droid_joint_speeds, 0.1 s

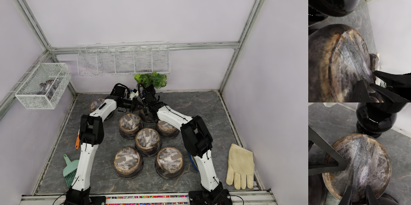R joints 34 122 98 -26 17 5, 491 -36 107, 67 9 -73, 31 -94 17, 23. L joints -16 148 128 -35 63 -20, 523 8 93, 1 -93 -36, -29 -35 89, 0. Camera -135 -46 893, 66 -1 -76, -5 -100 -2

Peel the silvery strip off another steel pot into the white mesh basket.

[0.01, 0.00, -0.04, 0.05, 0.02, 0.01, 0.82, 0.00, 0.02, 0.05, -0.04, 0.01, 0.01, 1.00]
